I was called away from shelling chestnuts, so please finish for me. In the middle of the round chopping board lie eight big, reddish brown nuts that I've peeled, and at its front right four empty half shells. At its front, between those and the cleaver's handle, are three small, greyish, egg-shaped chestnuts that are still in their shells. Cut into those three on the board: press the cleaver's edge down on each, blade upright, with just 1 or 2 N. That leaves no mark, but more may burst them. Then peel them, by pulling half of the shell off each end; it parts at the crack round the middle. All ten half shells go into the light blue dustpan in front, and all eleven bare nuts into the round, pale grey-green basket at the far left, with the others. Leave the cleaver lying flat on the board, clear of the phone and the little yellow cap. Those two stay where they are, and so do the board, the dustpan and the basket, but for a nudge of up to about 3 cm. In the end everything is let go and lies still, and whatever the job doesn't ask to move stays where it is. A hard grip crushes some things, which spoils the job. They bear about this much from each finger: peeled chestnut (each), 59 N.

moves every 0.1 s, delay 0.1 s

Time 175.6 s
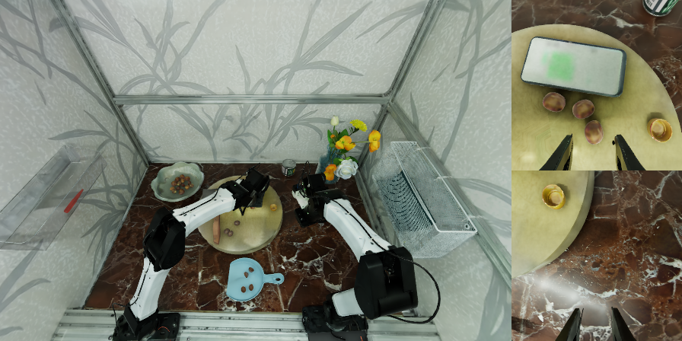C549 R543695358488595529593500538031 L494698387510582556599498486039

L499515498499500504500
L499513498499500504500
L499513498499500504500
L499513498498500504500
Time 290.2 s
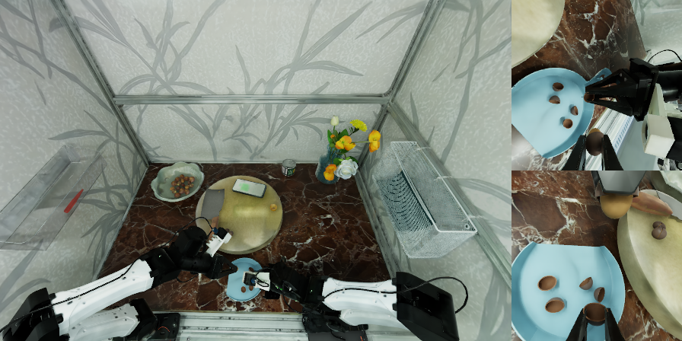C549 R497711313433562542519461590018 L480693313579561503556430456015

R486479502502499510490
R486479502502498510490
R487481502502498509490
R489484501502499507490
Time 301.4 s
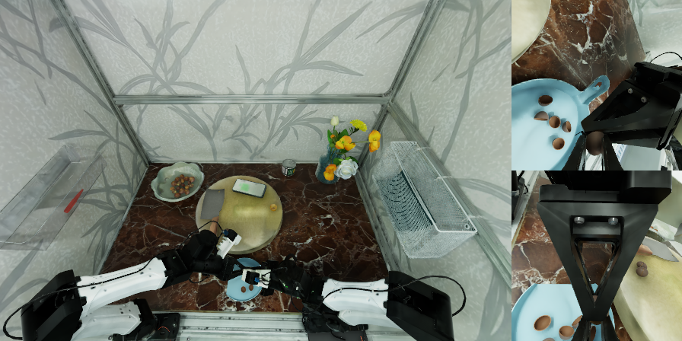C549 R489699313415536538522459589012 L488696313581558503553429453015

R516528502496505489490 L482504500498498505490
R518533502496505487490 L484509501497498506490
R519534503495506487490 L485511501497498506490
R519534503495506487490 L485510501497498506490
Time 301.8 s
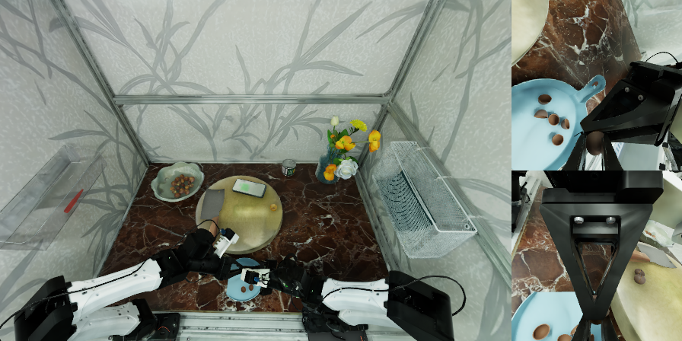C549 R488697313414534537522459589012 L487694313582557503551429452015

R519534503495506487490 L486510502497497506490
R519534503495506487490 L485511502497497506490
R519534503496506487490 L486510502497497506490
R519534503496506487490 L486510502497497506490
R519534503496506487490 L486510502497497506490
R519534503495506487490 L485511502497497506490
R519534503496506487490 L485511502497497506490
R519534503496506487490 L486510502497497506490
R519534504496506487490 L481507502497497506490
R519534504496506487490 L476503501497497506490
R519534503495506486490 L476504501497497506490
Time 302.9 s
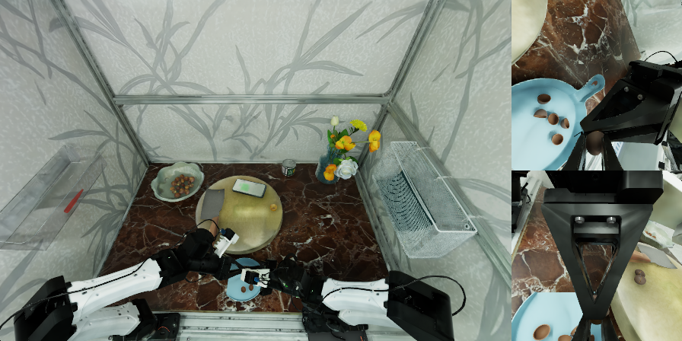C549 R488697313413534537522459589012 L487694312582557502551428452015

R520536504495507486490 L479506501497497507490
R523541504495507484490 L482510501497496508490
R524543504494508484490 L483512502496496508490
R524543504494508484490 L483511502497496508490
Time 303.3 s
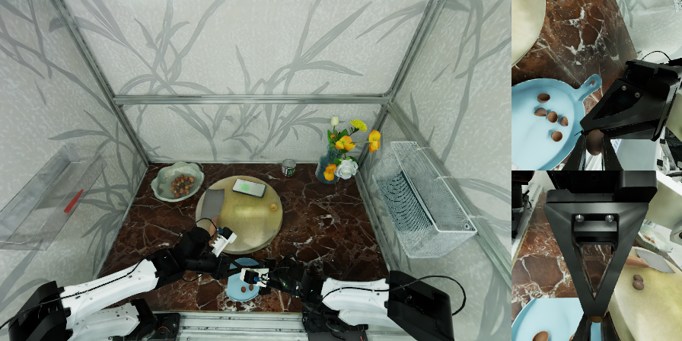C549 R487695312412532536521459589011 L486692312583556502549428451015

R524543504494508484490 L483511502497496508490
R524543504494508484490 L483511502497496508490
R524543504494508484490 L483511502496496508490
R524542504494508484490 L483511503496496508490
R524542505494508484490 L483511503497496507490
R524542505495508484490 L484511503497496507490
R524542505495508484490 L484511503497495507490
R524542505494508484490 L483511503496495508490
R524542505494508484490 L478508503496495508490
R524542505494508484490 L473504502496495508490
R524542505495508484490 L474504502497495507490
R522538504495507486500 L479505501497496507490
R505506504499503498500 L491505498498500505490
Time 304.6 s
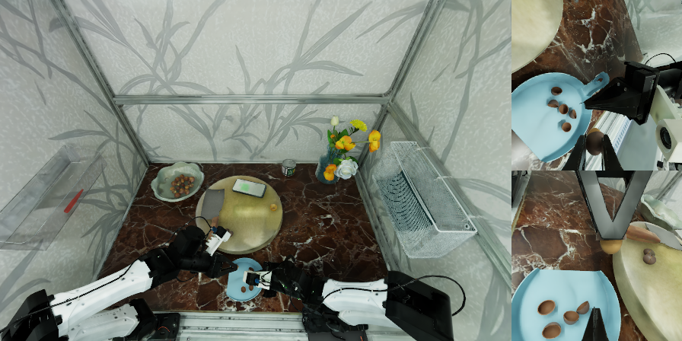C549 R493707313421548538520461590000 L480692313581559505554429455015

R495489504502501504500 L495506498498501504490
R493487503502500506500 L496504500
R492487501502499506500 L497502501
R492487501502499506500 L498501501
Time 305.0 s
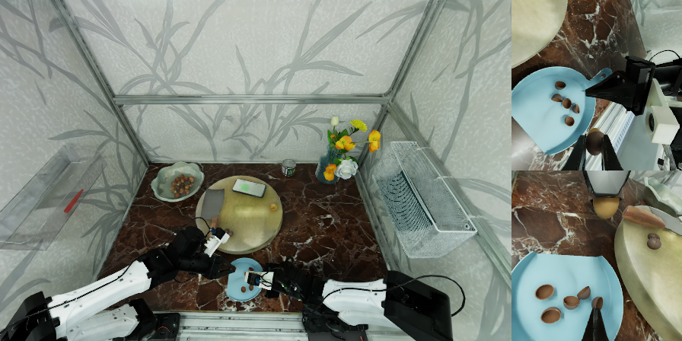C549 R495709314423550540521460589000 L479694313579561503556430456015

R493489500501499505500
R495493500500499503500 L501497501
R497495500 L502496501
R498497500 L502496501
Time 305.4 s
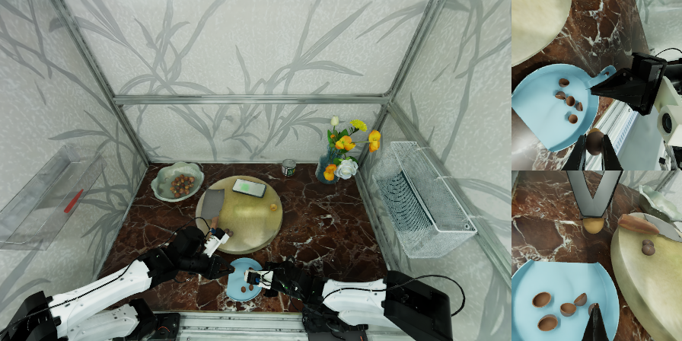C549 R494708314422547541522460589000 L478694313578562503557431456015

R498497500 L501498500
R498498499
hold
hold
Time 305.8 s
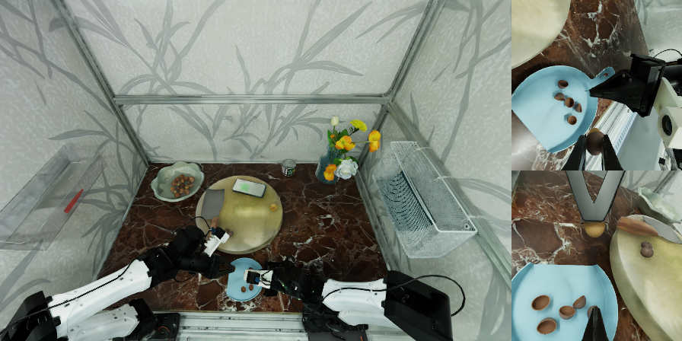C549 R494707314421546541523460589000 L479693313578562503557431455015

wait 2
R501501500500500500528 L507504501
R501501500500500499528 L512508501
R501501500500500500520 L516511501
L513507501
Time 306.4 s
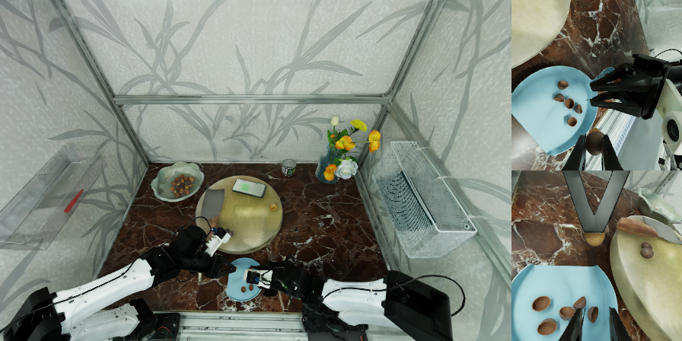C549 R493707314421546541522460589027 L481696313578562501557430456015

L512505502
L510506503502498499490
L510508502
L509509501
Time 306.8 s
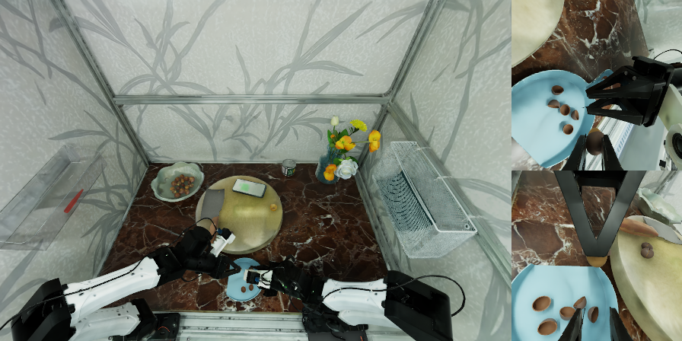C549 R493707314421546540522460589027 L483696313579562502556430455015

L508508501
L508509501
L507509500
L504507500
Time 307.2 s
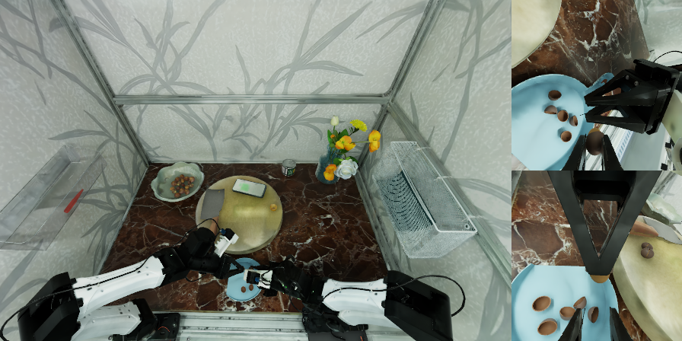C549 R493707314421546540522460589027 L486698314579561502556430455015

L502505500
L501505500
L500505499
L500506499
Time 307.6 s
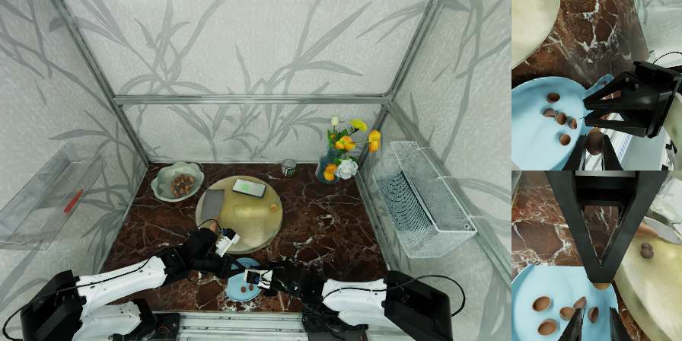C549 R493706314421546540522460589027 L487698314579561503555430455015

L499506498
L499506498
L498505498
L499502499
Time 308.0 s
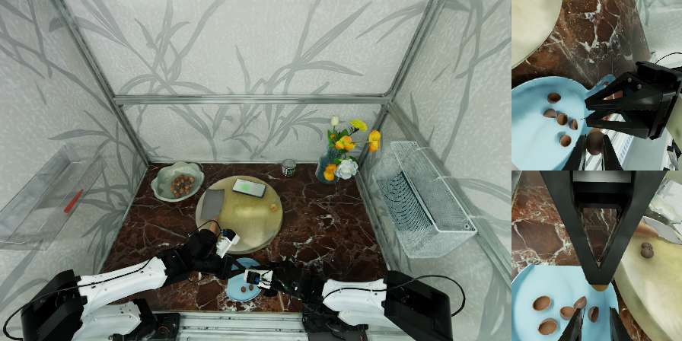C549 R494707314421546540522460589027 L487699314579562504556431455015

hold
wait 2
L504504500
L508507500
L510509500
